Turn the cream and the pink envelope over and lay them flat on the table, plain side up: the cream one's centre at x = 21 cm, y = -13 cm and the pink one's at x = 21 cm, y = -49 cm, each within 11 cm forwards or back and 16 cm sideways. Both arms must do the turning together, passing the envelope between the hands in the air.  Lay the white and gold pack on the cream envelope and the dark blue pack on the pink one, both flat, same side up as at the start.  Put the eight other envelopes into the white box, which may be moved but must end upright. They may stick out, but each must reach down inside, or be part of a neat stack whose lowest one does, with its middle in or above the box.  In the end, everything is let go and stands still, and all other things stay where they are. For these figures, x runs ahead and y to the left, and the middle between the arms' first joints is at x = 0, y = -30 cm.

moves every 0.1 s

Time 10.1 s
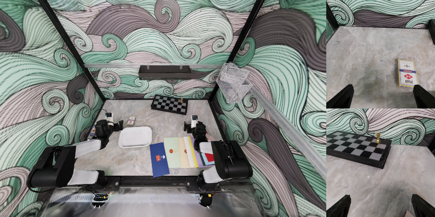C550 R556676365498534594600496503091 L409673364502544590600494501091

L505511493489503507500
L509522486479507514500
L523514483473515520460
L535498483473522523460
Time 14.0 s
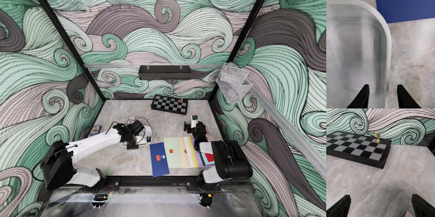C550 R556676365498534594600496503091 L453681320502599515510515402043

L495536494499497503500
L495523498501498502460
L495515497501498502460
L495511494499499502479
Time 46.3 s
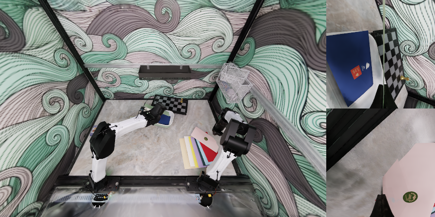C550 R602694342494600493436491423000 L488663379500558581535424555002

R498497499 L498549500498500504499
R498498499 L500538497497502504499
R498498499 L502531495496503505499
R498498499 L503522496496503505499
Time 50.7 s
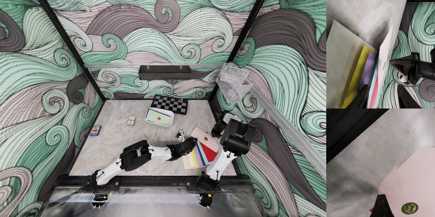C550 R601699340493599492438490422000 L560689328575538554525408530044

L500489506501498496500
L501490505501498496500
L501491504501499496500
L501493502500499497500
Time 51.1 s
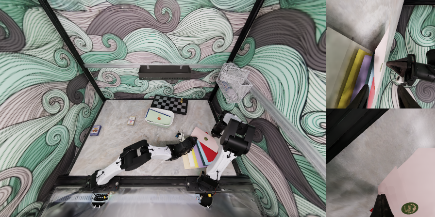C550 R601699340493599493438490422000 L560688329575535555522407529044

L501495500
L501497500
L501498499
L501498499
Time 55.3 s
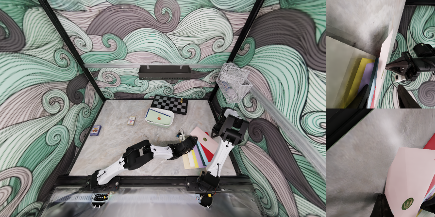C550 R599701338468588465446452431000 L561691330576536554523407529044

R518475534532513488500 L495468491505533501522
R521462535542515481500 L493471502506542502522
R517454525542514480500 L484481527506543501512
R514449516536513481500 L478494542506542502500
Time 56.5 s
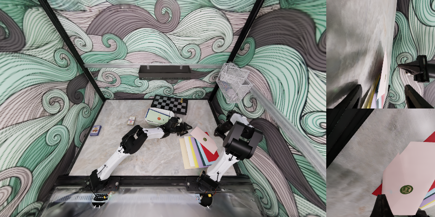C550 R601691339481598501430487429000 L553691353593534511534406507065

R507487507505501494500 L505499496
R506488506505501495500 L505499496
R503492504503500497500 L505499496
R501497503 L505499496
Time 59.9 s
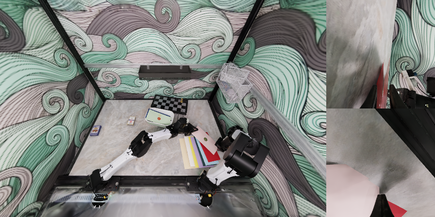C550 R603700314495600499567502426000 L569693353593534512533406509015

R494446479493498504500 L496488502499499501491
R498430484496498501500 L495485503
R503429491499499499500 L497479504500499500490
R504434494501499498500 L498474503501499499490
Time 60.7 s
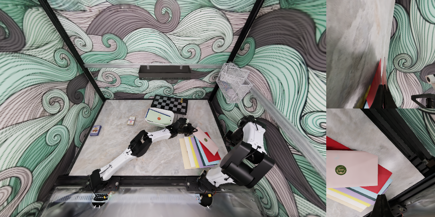C550 R606672312499600498567499426000 L568691351594532507531406511002

R482494513506509510500 L478414502521511485499
R467495527510514517500 L467392507540514482499
R446493539510521525540 L448382508556515482499
R430491546509525532540 L436382508565516482499
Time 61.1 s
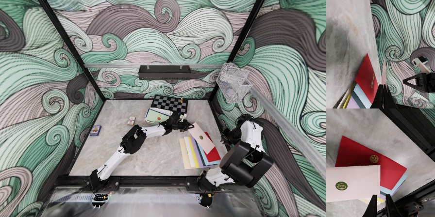C550 R596671319486599505557512419026 L555674353597522504523404484002

R417486546503528537534 L424395498569514484499
R412482542498530540509 L420408490571514485499
R407476535491530542505 L418423476572513487499
R405471528486529543500 L419430467573512488499
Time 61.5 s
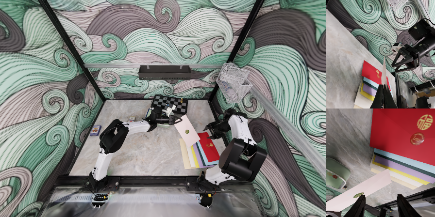C550 R569667331456589510531525408047 L529654353599511503510428431002

R405466518478527544500 L419439456573511488499
R405463512472526544500 L420445451573510488499
R412463503469520540500 L428457451563508490499
R419464497468515535500 L435468454553505492499
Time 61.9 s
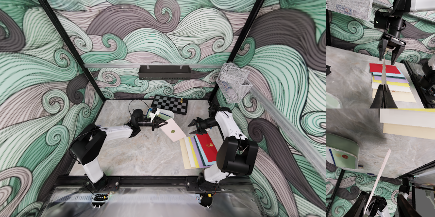C550 R544659334431573504508513401047 L505645342600504500501472404002

R446475498479509523500 L460480469533502496499
R469486500489505513500 L479489484517500499499
R488493503495504507500 L494490495509500499499
R495495504498503505500 L497493497504500499499
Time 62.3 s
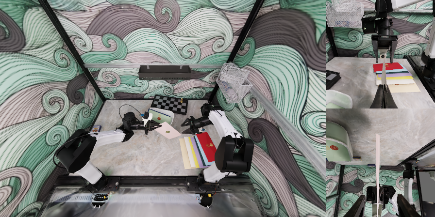C550 R530655333422562497502498400047 L496642335600501500500495400002

R497495504499502505500 L497493497503500499499
R497496504500501505500 L497492498503500499499
R497496503500501505500 L497491498503500499499
R497496503500501504500 L498490498503500499499
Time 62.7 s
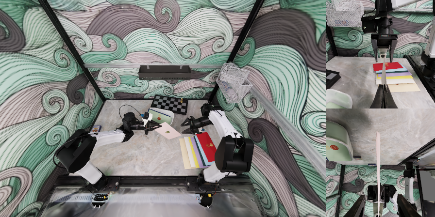C550 R530654333421561497501497400047 L496643335600502500500495400002

R498497503500501504500 L498491498503500499499
R499498503 L498492499
R500499502 L499496500
L499500500
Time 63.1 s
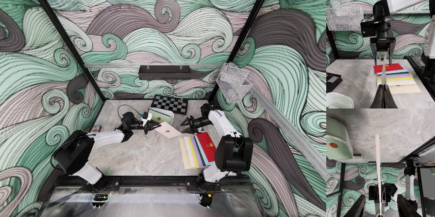C550 R529654333419559497501496400047 L495640335600500500500498400002

hold
hold
hold
hold
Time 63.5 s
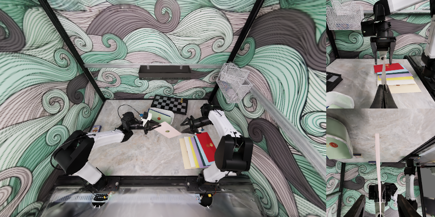C550 R529654333419558497501496400047 L495641335600501500500498400002

hold
hold
hold
R493500507502502500500
R485501513504504501500
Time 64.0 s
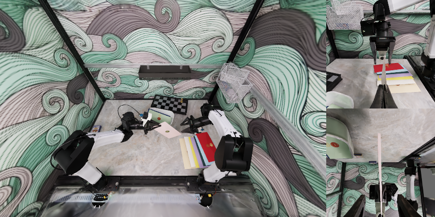C550 R529654335419558499500498400047 L495641335600501500500498400002

R475505512504504501500
R466509507503503500500
R467514499501501499500
R471516497
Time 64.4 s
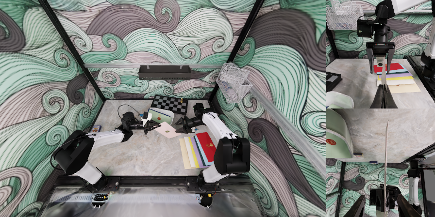C550 R519657336419558499501499400047 L495641335600501500500498400002

R482515496500501498460
R489512495500501498460
R495506497501501498472
R499504497501501498494
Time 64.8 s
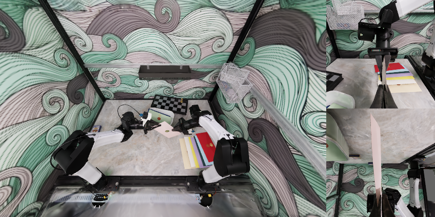C550 R515660334419558498501497400002 L495641335600501500500498400002

R500503498 L501499498
R500502498 L501499498
R500502498 L496498493501504499540
R500502498 L491497488502507499540
R501502494499500498499 L476496489503506499529
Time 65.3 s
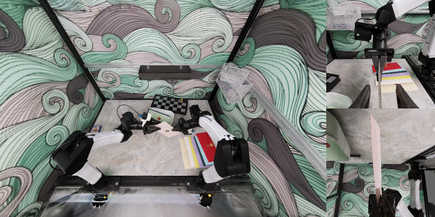C550 R515661335419559499500499400002 L493640333600501496496498400041

R501502491497499499499 L462496493503504499505
R500491485497496500499 L462500503501499500500
R498479479496492502499 L470503509499495501500
R496450479503488504499 L486506507498496501500
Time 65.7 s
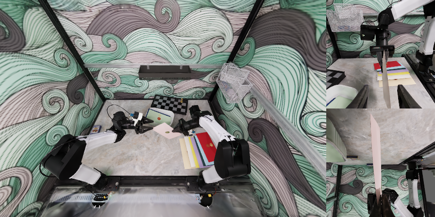C550 R515659332420560496503496400002 L482639334600500499499500400044

R493423482510485507499 L494507504498498501500
R493406480522480509499 L498506502
R494402473530476510499 L499505502
R494418473542471510499 L499505502
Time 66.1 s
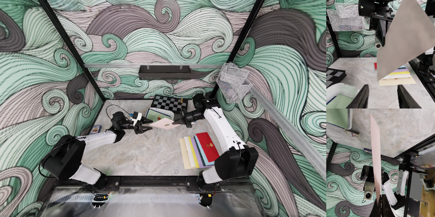C550 R514631331418557498520525405002 L482639334600500499499499400044

R493434477551468509499 L499505502
R490470494560466508499 L499505502
R488496512567466508499 L499505502
R488531521563469508499 L499504502
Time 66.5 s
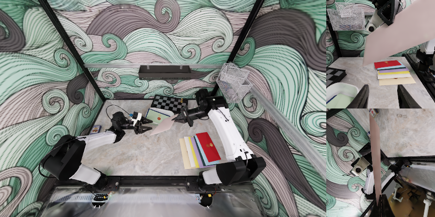C550 R512623329415553501541568440002 L481640334600500499499499400044

R488553525558472507499 L500503502
R489569518550476506499 L500503502
R491574511546479506499 L500502502
R493575498541482507499 L500502502
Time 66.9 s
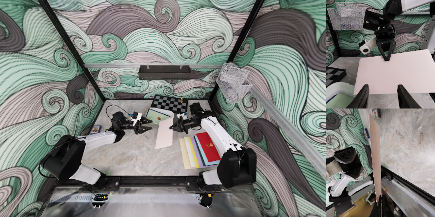C550 R510651330414551500549584476002 L481640335600500499499498400044

R496572491538485507499 L501502501
R497569482531487507499 L501502501
R499567478525490506499
R499555485517493504499
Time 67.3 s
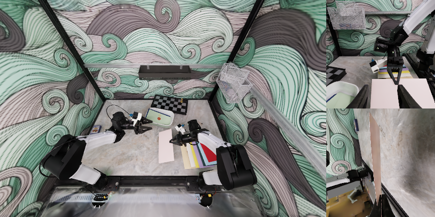C550 R511678320413550500550587495002 L481640335600501500500498400044

R500547492510496503499
R499533501506497502499
R499525501504498502499
R500516502503499501499
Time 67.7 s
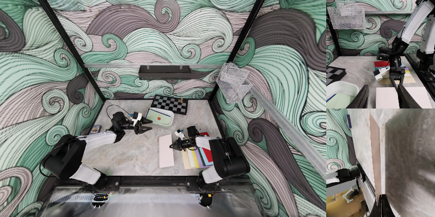C550 R511690318413550500550587497002 L481641335600501500500498400044

R502512501501500500499
R502507501
R502506501
R501505500
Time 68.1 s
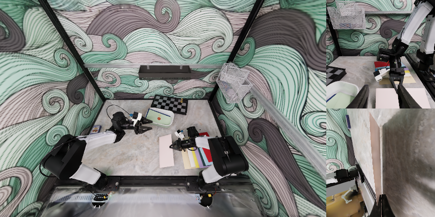C550 R511691318413550501550587498002 L481641335600501500500498400044

R501505499
R501504499
R501504499
R500503499
R500502499
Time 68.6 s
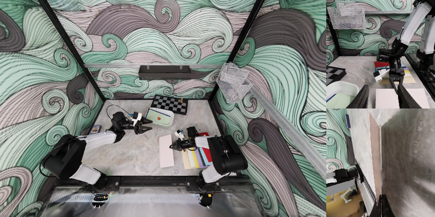C550 R511692318413550500550587499002 L481641335600501500500498400044

R501502498
R501501498
R501501498
hold
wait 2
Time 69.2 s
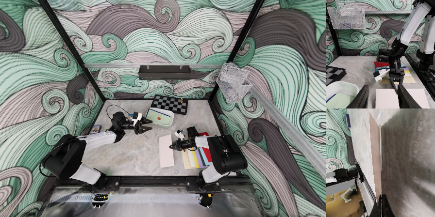C550 R511692318413550500550587499002 L481641335600501500500498400044

R500501499499500499540
R500501499499500500540
R500500500499500500529
hold
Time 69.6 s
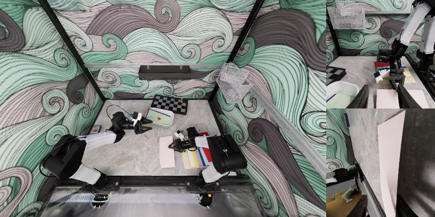C550 R512693317413550499550587497042 L481641335600501500500498400044

R500499502
R499498503
R499498503
R499498503
R506504500501500494500 L500503505495497501500
R513510498500500488500 L499506510489493502500
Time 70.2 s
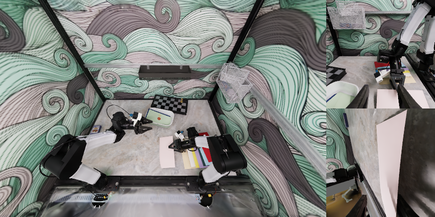C550 R512693317415552499552585496043 L481641335600501500500497400044

R523513496500499480500 L512510520477490502500
R531512495500498474500 L525513527466489503500
R536504493501496475500 L549518535454487503500
R539498489501493478500 L566520537447487503500
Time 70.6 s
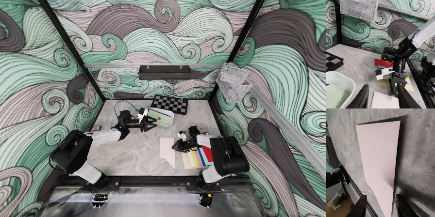C550 R521697317427568498568573497043 L491645342600505507509468406044

R542487486499493483500 L577526533443485503500
R543479483497493487500 L579533529442483504500
R554472483503491482460 L579539520443481504500
R564469484509489477460 L578543513445480505500
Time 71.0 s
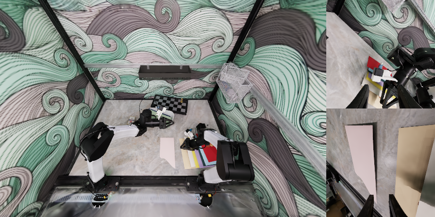C550 R536691316439579499579561500012 L519654347598516512520426435044

R580474485512487469477 L576546503447478505500
R590482487511486464500 L573548497449477505500
R598494494504485463500 L569551488452476505500
R601501501499485463500 L566554483455476504500
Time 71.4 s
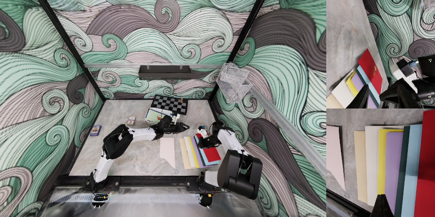C550 R565685317468594508594531511000 L545669342594529517532408479044

R604506516498487464500 L559552477463480503500
R606510526499488464500 L554549474471483502500
R593517531499491470500 L540535483483488498500
R581522533499493476500 L529521494492492494500
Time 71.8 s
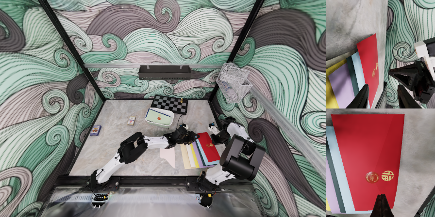C550 R595690325496600504598503518000 L563684330591536518536407507044

R550528519497496485500 L512513503497496496500
R526532505495497492500 L502506508499499498500
R503519498497499499500 L498499509
R491509496498501503500 L499495508
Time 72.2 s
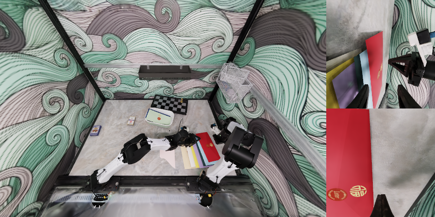C550 R604698327503600500598497520000 L564688330591537519536407509044

R490502497499501503500 L500495506
R492500498499501503500 L501495504
R493500497 L501495503
R494500497 L501495503
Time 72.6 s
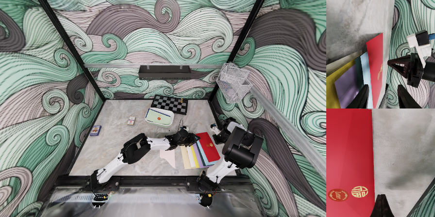C550 R603698327502600501598498520000 L564688331591537519535407509044

R494500497 L501495503
R494500496 L502496503
R495500497 L501497502
R496500497
R497500498 L500502499
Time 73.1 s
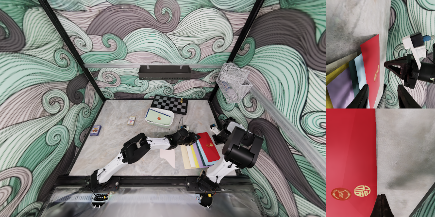C550 R602698327500600500598500520000 L565686332592535520534406509044

R498500499 L500503499
L500503499
L500503499
L500503499
L500503499
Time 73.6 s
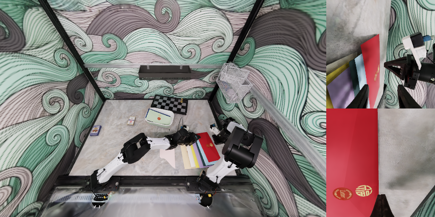C550 R601699327500600499598500519000 L565686332592535519534406509044

L500502499
hold
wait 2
R498500500500501499500 L497494500501503499500
R495500499501502499500 L494488501503506496500
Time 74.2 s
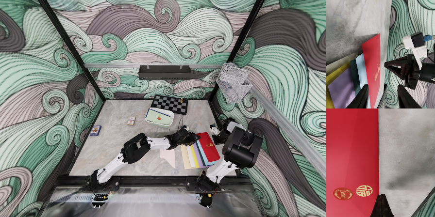C550 R601699326499600498598501519000 L565687331592535518534406509044

R493500499 L492495502502503499500
R495497501502501499500 L491502503500499502500
R500494505503500498500 L493501502500498502500
R503494506503500498500 L496498500
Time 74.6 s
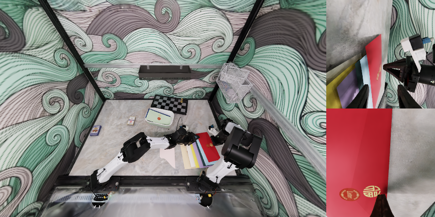C550 R598700325498600497598502519000 L563688333592535517533406509044

R503495505503500498500 L496498499
R503495505503500498500 L496497499
R503495505503500498500 L496497499
R503496505503501498500 L496497499
R503497504 L498495500
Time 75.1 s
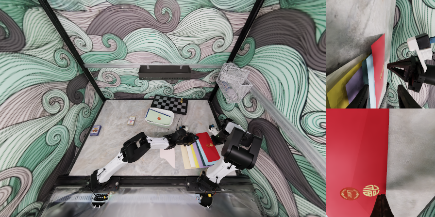C550 R599699326500600499598501518000 L562690332592536517535407509044

R502499503 L499491501
L500489501
L500489501
L501489501
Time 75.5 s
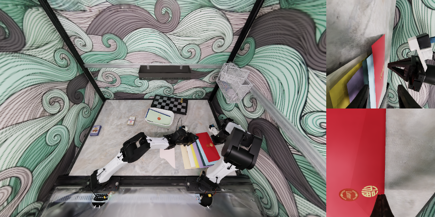C550 R599699326500600500598500518000 L562689332592536518535407509044

L501492500
L500497500
hold
hold
